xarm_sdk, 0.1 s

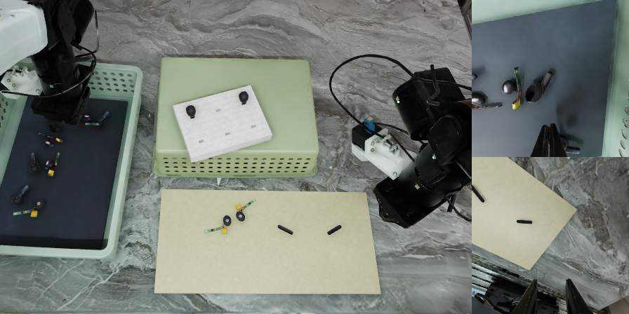R 207 -263 117, -1 0 -100, 54 -84 0, 30. L 403 246 42, -3 10 -99, 98 -20 -5, 3. Camera 4 9 712, 43 -6 -90, -3 -100 6
right.set_servo_cartesian([206.7, -262.6, 117.1, -179.8, 0.3, 32.4])
right.set_gripper_position(272)
left.set_servo_cartesian([403.4, 246.2, 42.4, -177.0, -5.2, 78.1])
left.set_gripper_position(29)

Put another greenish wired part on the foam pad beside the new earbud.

right.set_servo_cartesian([206.7, -262.7, 117.0, -179.8, 0.2, 32.4])
left.set_servo_cartesian([402.4, 244.2, 36.6, -176.8, -4.1, 79.5])
left.set_gripper_position(0)
